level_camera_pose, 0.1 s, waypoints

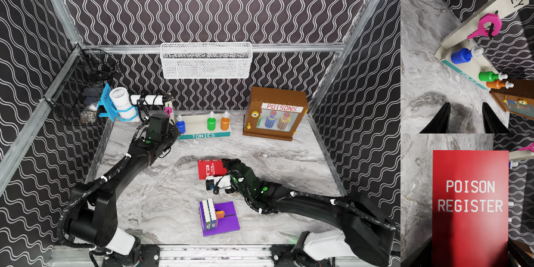R 94 755 414, -37 54 75, -9 -83 55, 80. L -117 689 551, 21 62 76, 63 -68 38, 42. Camera 888, -1 78 62, 100 1 0
R523689354463554575491417555080 L471672388521562576563432538042

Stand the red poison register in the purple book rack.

R523675357463533587500406535066 L473672382532574559552434555043
